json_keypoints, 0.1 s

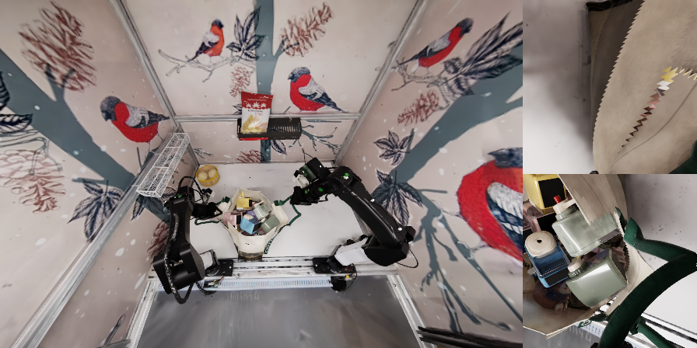R 196 -83 318, 13 46 -88, 18 -88 -43, 13. L 220 275 177, 25 -55 -79, -6 -83 56, 11. Camera -120 59 884, 65 -1 -76, -2 -100 0
{"right": {"points": [181.0, -137.9, 423.7, 193.4, -68.5, 325.2, 199.2, -97.7, 310.9]}, "left": {"points": [189.4, 341.5, 272.2, 219.0, 262.4, 185.6, 220.8, 287.7, 168.5]}}

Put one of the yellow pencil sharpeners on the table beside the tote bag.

{"right": {"points": [189.7, -141.2, 428.1, 212.9, -71.5, 331.7, 220.9, -101.0, 318.1]}, "left": {"points": [190.3, 343.0, 271.8, 220.3, 268.2, 182.0, 221.7, 289.2, 168.5]}}
